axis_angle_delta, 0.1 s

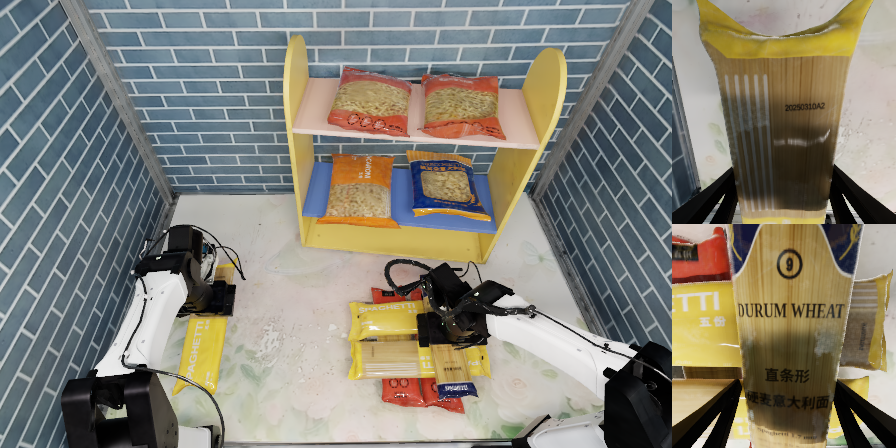R 240 -180 72, 23 -2 -97, 1 -100 3, 88. L 286 329 127, 24 0 -97, 1 -100 0, 79. Camera -114 59 882, 64 0 -77, -1 -100 -1

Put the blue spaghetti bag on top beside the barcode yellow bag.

right position: -0.2 -0.2 2.0; rotation: 0.62 -0.79 -0.01 4.2; gripper: 8.9
left gripper: 6.9
